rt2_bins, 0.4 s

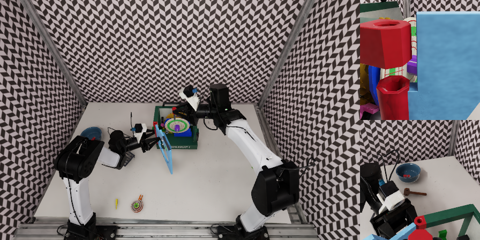R 387 -39 330, 28 93 -26, 96 -28 0, 15. L 401 61 137, 41 -91 1, -91 -41 1, 41. Camera -109 -52 870, 64 0 -77, 0 -100 0

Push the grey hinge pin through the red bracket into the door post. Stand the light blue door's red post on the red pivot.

0 128 128 128 127 128 129 255 128 128 128 128 128 128 255
